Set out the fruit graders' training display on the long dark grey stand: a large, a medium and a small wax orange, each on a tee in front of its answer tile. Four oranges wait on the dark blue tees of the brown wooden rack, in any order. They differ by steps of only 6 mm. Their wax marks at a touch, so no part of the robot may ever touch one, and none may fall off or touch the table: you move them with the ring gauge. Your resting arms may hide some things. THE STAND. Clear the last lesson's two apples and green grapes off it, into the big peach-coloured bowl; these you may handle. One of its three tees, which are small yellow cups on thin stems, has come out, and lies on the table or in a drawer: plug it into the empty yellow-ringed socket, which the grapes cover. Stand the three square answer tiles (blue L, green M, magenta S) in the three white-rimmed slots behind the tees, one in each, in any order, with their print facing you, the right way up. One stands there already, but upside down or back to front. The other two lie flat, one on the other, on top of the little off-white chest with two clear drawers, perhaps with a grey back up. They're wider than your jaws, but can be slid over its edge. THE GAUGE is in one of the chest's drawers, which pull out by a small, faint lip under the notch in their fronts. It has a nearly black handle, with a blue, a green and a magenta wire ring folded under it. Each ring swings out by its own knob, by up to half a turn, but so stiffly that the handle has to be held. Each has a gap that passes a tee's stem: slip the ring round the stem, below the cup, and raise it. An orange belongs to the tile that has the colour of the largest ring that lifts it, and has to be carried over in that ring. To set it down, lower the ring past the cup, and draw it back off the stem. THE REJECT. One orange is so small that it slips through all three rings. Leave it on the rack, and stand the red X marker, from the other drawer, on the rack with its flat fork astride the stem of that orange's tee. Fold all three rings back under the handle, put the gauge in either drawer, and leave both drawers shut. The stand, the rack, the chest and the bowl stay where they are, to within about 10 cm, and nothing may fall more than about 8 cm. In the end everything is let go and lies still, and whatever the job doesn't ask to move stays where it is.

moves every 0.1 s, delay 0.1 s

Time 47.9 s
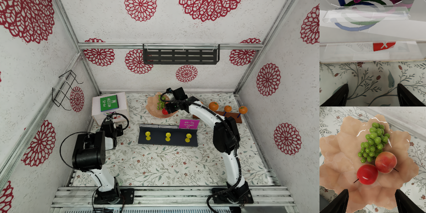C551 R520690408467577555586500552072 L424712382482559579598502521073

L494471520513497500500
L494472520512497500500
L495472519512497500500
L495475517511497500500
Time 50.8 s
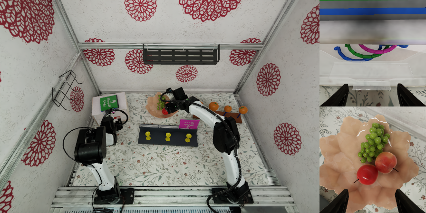C551 R520690408467577555586500552072 L422707392479549584597499524073

L499501500499500500494
L499500500499500500494
L499500500499500500489
L500501499499500500489
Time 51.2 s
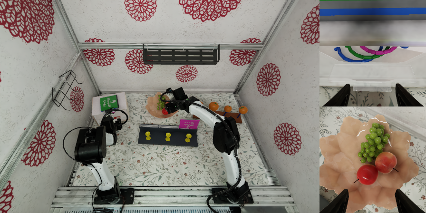C551 R520690408467577555586500552072 L421707392479549585597500524066

L501502498499500500489
L501502498499500500489
L501502498499500500489
L501502498499500500494
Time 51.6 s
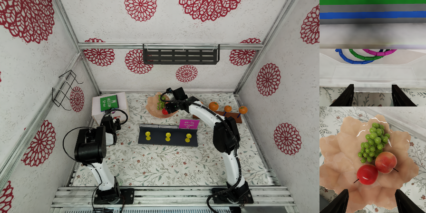C551 R520690408467577555586500552072 L421707392479549585597500524056

L501503498499500500494
L501503498499500500494
L501502498499500500504
L501502498
L501502498
L501502498
L501502498
L501502498
L501502498
L501502498
L501502498
L500502498
L500502498
L500502498
L502502495
L502502492
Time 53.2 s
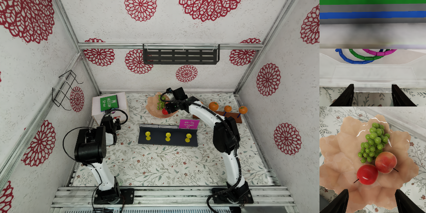C551 R520690408467577555586500552072 L421707392479549585597500524056

L505502483
L507501477
L509502467498500500500
L510502462
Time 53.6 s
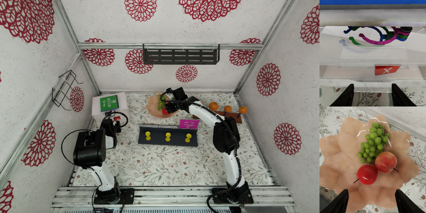C551 R520690408467577555586500552072 L423707386479549584597500524056

L511503459497500499500
L511503458
L508503473
L507503475
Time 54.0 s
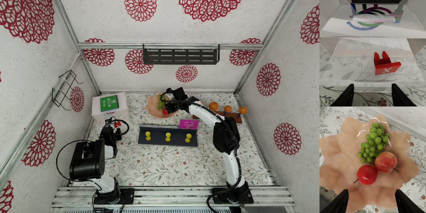C551 R520690408467577555586500552072 L425707374479551584597500524056

L508503474498500500500
L508504471
L508504474
L505503485
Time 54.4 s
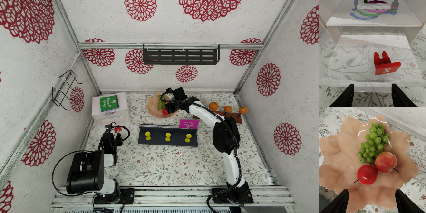C551 R520690408467577555586500552072 L428707364480551584597500524056

L504503490
L502503496
L502503498
L501503499
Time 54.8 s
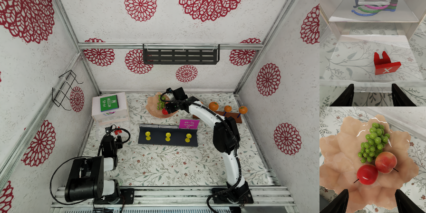C551 R520690408467577555586500552072 L429707361479551584597500524056

L502503499
L501503499
L501503499
L501503499498500500518
L501503499498500500518
L500500500499500500513
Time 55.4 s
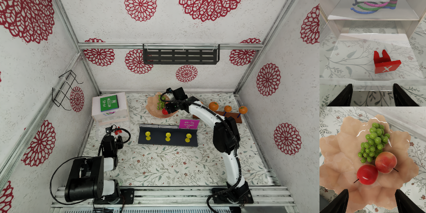C551 R520690408467577555586500552072 L429708360480552583597500524061

L498493504
L497490506504499500500
L498490507505499500500
L498488505504499500500
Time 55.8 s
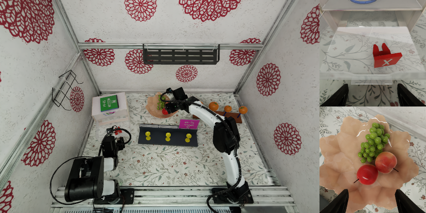C551 R520690408467577555586500552072 L430711359480556580597501523073

L499486503504500500500
L500489495499500500500
L501497486493500499500
L502502478486500497500
L502503474481500496500
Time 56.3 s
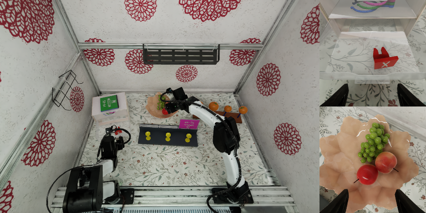C551 R520690408467577555586500552072 L430707358480554582597500523073

L501496479477500494500
L500492483474500493500
L499485495472500492500
L500480503471500491500
